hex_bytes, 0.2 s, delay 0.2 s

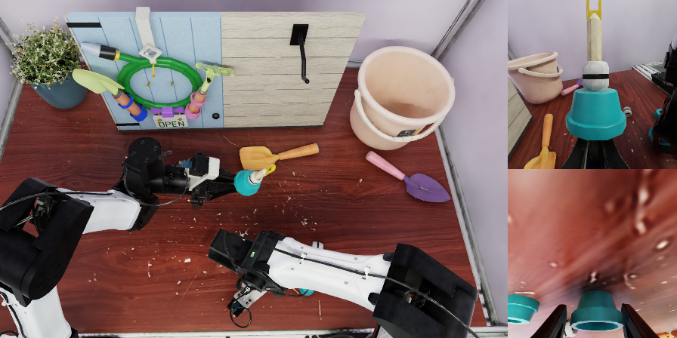R 94 836 181, 23 94 25, -72 0 69, 50. L 8 703 312, 100 4 -3, -4 14 -99, 11. Camera 861, 5 90 44, 100 -5 0

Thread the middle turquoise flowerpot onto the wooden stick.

7FA8018057FD7F28017C5800800800800800800FFF
